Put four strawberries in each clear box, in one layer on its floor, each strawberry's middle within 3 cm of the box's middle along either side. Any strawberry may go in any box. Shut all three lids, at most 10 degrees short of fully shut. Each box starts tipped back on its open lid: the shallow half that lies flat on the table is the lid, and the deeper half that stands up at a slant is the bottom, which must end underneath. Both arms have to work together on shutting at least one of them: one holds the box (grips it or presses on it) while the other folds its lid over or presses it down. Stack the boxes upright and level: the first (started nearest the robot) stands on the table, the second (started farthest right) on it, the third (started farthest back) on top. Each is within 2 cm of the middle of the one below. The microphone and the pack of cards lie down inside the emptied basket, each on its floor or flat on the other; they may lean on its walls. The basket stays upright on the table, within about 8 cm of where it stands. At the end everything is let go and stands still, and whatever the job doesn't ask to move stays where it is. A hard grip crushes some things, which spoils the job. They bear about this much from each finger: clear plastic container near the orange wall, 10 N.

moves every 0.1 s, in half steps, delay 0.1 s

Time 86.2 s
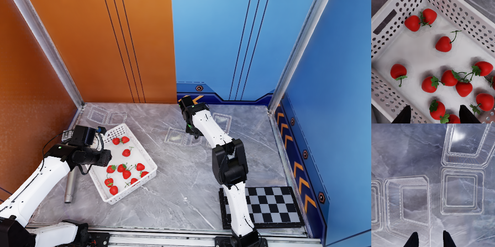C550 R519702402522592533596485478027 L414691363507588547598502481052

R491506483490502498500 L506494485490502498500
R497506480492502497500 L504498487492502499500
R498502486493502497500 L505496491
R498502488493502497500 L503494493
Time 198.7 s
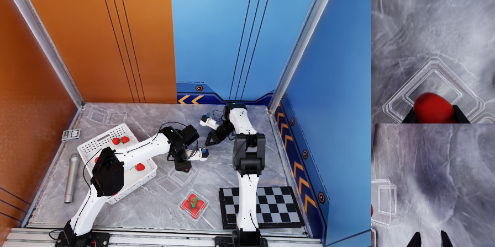C550 R526713391441580490553548570022 L502716362522597499515495401037

L512526500
L512526500
L510532499
L506536497
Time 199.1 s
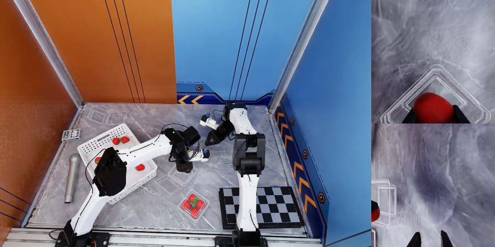C550 R526713392441580490553548570022 L504718362523597499515496401037

L503538495
L503538495
L499536494497500505490
L497532492497500505490
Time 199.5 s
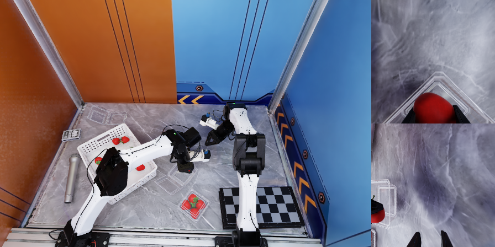C550 R526713392441580490553548570022 L505720363524597500515496401037

L497528492497500505490
L495524493497500505490
L495524493497500505490
L495524493497500505490
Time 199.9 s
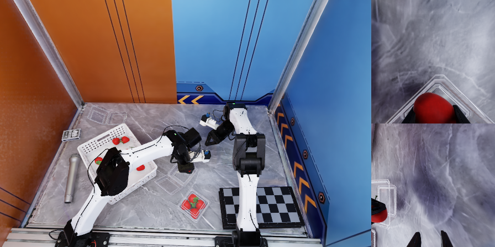C550 R526713392441580490553548570022 L505721363524597500515496401037

L495522493497500505490
L497516494
L497506496
hold
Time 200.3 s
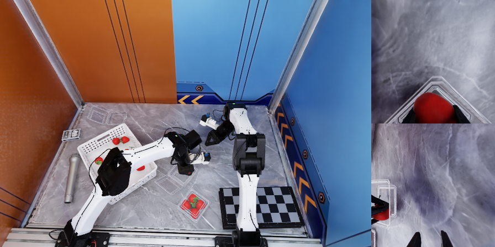C550 R526713392441580490553548570022 L505724362522597498515495401037

hold
L500494502
L502494502
L502494502
L502494502
L500494502
L500494502
L502494502
L502494502
L502494502
L502494502
L502494502
L502494502
L502494502
L502494502
L502496502500500500514
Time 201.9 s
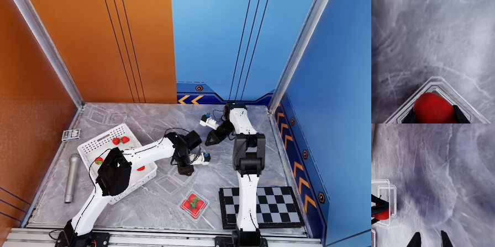C550 R526713392441580490553548570022 L504724362522598498515495401037

L500496500500500500508
hold
L496504499
L495504497
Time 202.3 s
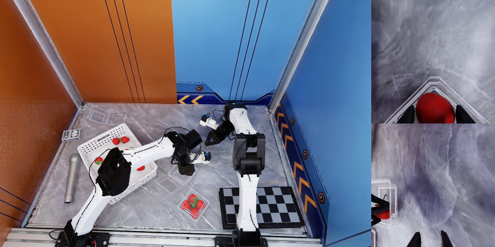C550 R526713392441580490553548570022 L505723363523597499515496401045

L496504499
L496504499
L495504497
L498504498
L494486499
L490468498
L490440499500496500500
L494414503504492497500
